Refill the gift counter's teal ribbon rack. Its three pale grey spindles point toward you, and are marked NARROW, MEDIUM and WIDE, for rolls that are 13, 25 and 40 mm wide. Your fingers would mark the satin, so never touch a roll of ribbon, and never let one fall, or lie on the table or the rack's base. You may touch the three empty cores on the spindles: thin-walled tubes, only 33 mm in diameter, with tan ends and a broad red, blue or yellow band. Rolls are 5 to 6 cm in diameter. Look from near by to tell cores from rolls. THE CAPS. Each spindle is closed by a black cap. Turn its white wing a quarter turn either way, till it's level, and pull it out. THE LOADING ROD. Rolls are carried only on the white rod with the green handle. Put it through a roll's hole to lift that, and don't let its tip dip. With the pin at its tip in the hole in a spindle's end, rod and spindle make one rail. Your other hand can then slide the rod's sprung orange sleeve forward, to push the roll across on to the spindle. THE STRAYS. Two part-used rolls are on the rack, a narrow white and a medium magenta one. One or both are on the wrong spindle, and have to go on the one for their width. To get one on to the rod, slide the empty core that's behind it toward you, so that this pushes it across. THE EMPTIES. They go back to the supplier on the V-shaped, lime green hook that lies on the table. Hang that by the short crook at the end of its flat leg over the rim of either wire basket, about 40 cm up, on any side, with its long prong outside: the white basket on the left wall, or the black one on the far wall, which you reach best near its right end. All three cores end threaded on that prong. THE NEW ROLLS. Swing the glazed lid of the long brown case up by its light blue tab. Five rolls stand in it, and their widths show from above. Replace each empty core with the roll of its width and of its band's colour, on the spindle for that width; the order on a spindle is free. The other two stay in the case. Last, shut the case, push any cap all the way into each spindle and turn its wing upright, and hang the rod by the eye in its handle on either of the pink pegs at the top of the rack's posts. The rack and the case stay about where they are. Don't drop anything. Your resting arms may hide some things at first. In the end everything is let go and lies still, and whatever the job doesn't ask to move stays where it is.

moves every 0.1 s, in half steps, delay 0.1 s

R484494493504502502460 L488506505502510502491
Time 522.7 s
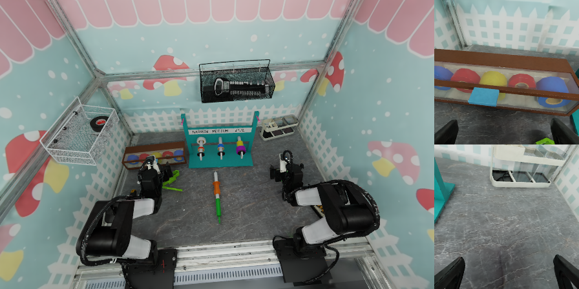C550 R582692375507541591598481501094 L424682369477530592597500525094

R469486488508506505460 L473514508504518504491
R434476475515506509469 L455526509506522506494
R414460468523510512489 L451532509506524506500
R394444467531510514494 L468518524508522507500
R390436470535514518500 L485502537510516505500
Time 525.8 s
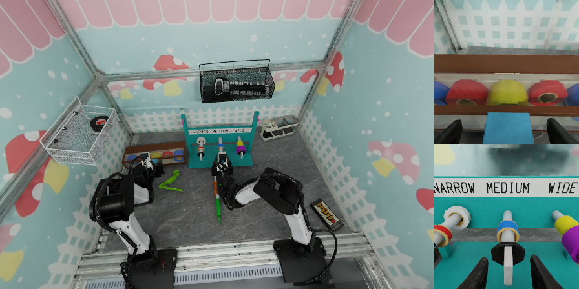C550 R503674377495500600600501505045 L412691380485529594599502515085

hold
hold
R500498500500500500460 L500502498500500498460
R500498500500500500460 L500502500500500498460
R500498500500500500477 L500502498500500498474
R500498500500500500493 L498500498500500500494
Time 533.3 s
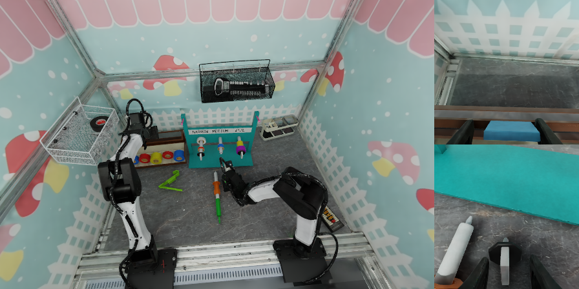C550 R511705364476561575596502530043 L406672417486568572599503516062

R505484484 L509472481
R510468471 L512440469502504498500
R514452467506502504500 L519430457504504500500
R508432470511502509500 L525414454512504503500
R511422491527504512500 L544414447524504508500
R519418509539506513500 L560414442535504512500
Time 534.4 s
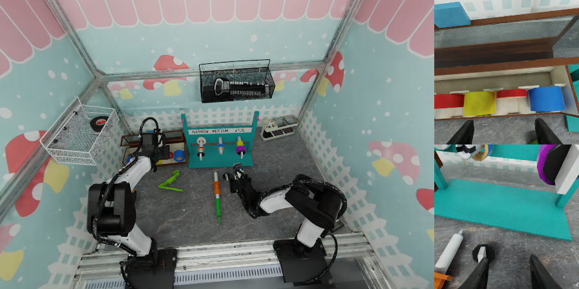C550 R521690362480534592597498522043 L429676385488569571599511506062

R549394539561530518500 L598402439574494509500
R539418539547526513500 L604404443578494503500
R531434538537520511500 L608408443580492497500
R517452545524512508500 L605412453583490490500
R503460550516504507500 L603412463583490482500
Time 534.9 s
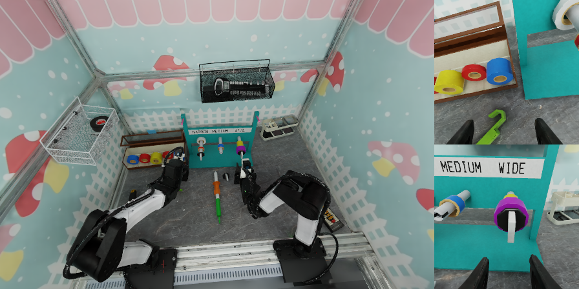C550 R529679370494506600600500506043 L455679365490549586598522499062

R495468548512500505500 L587412484580488471500
R489478541508496503500 L578418497575490465500
R486488525504494500500 L563424522569490459500
R485488515504494500500 L552426538565492456500
R483488507504492500500 L539430551559494458500
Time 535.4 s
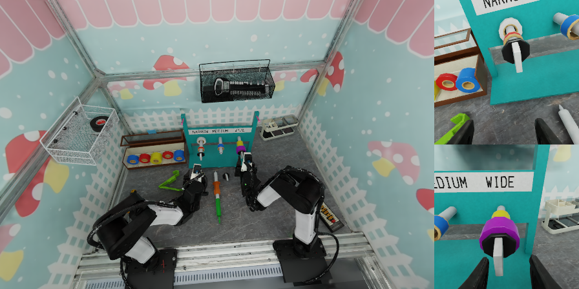C550 R531676377499501600600502501043 L474683359494524597598520501062

R485490507502492500500 L536426559553498459500
R485490507502492500500 L529414568547498463500
R485490507502494502500 L521414570538500469500
R488490505 L512418563532500474500
R492494503 L508428555525500480500
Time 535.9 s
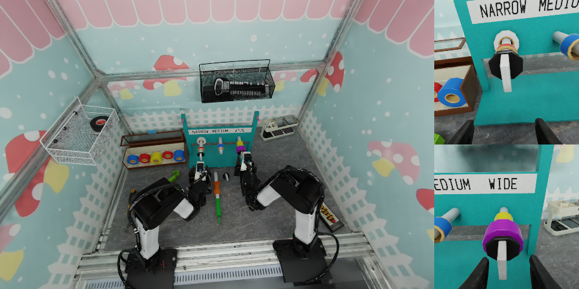C550 R530675378498501600600502502043 L478684368493511599599511505062

L510436537521502483500
L510442523521504485500
L509446515519504487500
L509448513519502487500
L507446513519502487500
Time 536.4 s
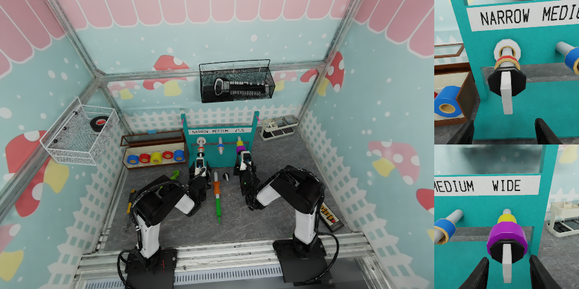C550 R529675378496500600600503504043 L478682373493508599599508506062

L507444513519502485500
L507448513517502487500
L505458508513500489500
L504470504509500493500
L500480500506500496500
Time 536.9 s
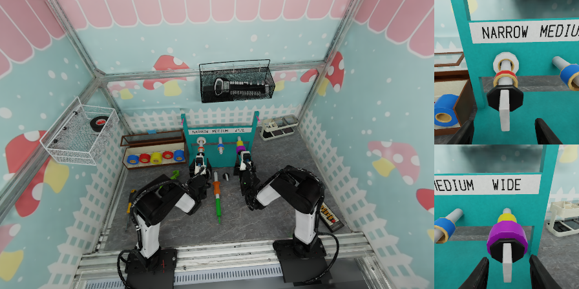C550 R529675378496501600600502504043 L479678375494503600600504506062

L500486498
L500490498
L500494498
hold
hold
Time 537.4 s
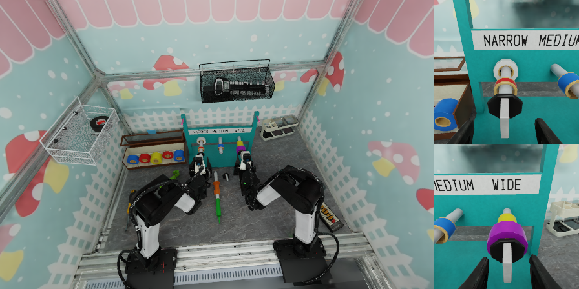C550 R529675378496501600600502504043 L479676375494500600600502506062

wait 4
L500504500
hold
hold
hold
R500498500502500500460 L500498504
R500498500502500500460 L497494510502500500500
R500498500502500500479 L497494510
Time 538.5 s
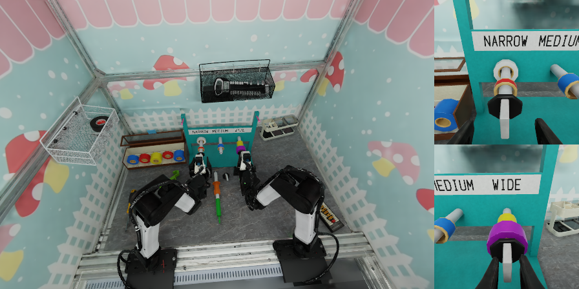C550 R529675378496500600600502504015 L479675375494500600600502506062

R500500500500498500493 L499492510
R500500500500498500493 L499492508
R500500500500500500493 L501494508
R498500500500498530493 L502494506
R498498500498498560493 L502494506
R498492500497496602493 L500496506
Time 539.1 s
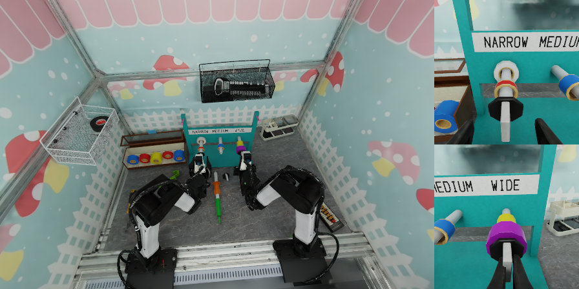C550 R529675378496500600600507504007 L479675375494500600600502506062

R498484500497496630493 L500500504
R498484500496496642493
R498486500494496642493
R498490500494496642493
R500496500494496644493
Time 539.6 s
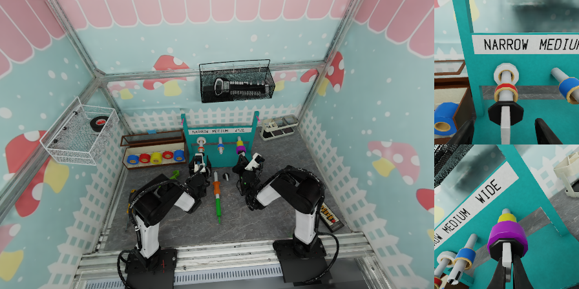C550 R529674378495501600570571503007 L479674376494499600600502506062

R500496500495498628493
R500496500496498614493
R500496500496500586493
R502496500498500562493
R502496498499500538494 L500504500
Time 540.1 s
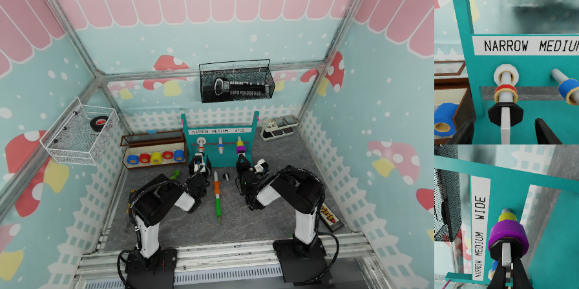C550 R529673378494501600515599500007 L479674376494499600600501506062

R504496494501502520494 L500504500
R505498478501502512494
R507498460502502506494
R506502444500502500494
R506504434498502494494
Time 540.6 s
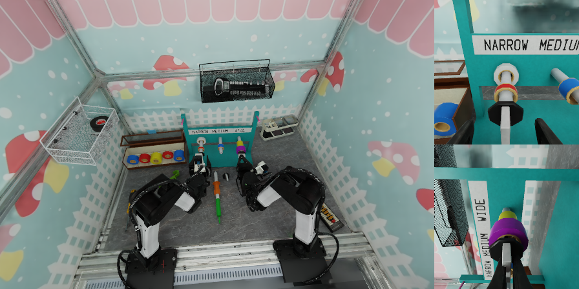C550 R529673377493500600500600500007 L479674376494499600600501506062

R506520448492498465494
R507536462486492437494
R510556477481484402494
R507576480472476380494
R505590480469466366494
